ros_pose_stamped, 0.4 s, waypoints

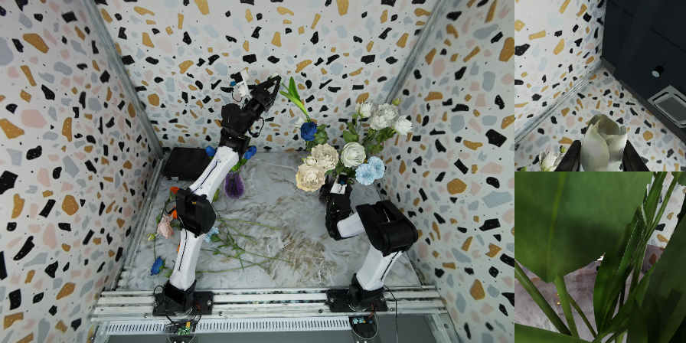R 429 -304 159, 95 -30 4, -30 -95 2, 71. L 512 -17 556, 48 -66 58, -71 9 69, 29. Camera -130 61 881, 64 -2 -76, -2 -100 1
right_pose: {position: {x: 0.4292, y: -0.3036, z: 0.1589}, orientation: {x: 0.687, y: -0.102, z: 0.710, w: 0.116}}
right_gripper: {position: 0.0709}
left_pose: {position: {x: 0.5117, y: -0.0173, z: 0.5558}, orientation: {x: 0.460, y: 0.017, z: 0.495, w: 0.737}}
left_gripper: {position: 0.0294}

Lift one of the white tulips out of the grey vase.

right_pose: {position: {x: 0.4301, y: -0.3041, z: 0.1589}, orientation: {x: 0.691, y: -0.100, z: 0.707, w: 0.112}}
right_gripper: {position: 0.0930}
left_pose: {position: {x: 0.5133, y: 0.0028, z: 0.5440}, orientation: {x: 0.481, y: -0.021, z: 0.505, w: 0.717}}
left_gripper: {position: 0.0241}
